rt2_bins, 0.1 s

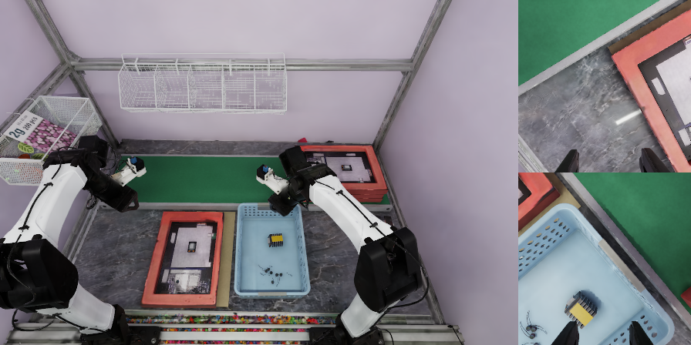R 346 -121 158, 27 33 -90, 77 -64 0, 35. L 330 322 185, 20 -13 -97, -50 -86 1, 47. Camera -108 -61 873, 63 0 -78, 0 -100 1

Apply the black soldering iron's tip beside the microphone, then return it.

0 128 106 130 129 127 120 156 128 128 128 128 128 128 124
